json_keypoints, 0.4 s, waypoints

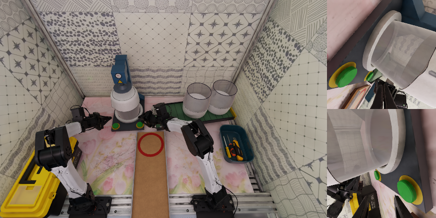R 462 80 84, 33 84 -42, -18 -39 -91, 39. L 462 285 100, 60 -67 -44, 55 -5 83, 3. Camera -110 -44 889, 63 -2 -77, -2 -100 1
{"right": {"points": [423.0, -21.3, 135.2, 467.5, 91.4, 110.9, 457.1, 68.6, 57.7]}, "left": {"points": [390.9, 366.2, 152.0, 468.8, 284.8, 109.2, 456.0, 286.0, 90.0]}}

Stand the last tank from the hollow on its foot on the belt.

{"right": {"points": [509.1, -49.1, 150.2, 534.2, 68.7, 196.2, 530.0, 68.8, 102.3]}, "left": {"points": [494.7, 413.6, 156.9, 546.7, 304.9, 159.8, 538.9, 302.8, 139.4]}}
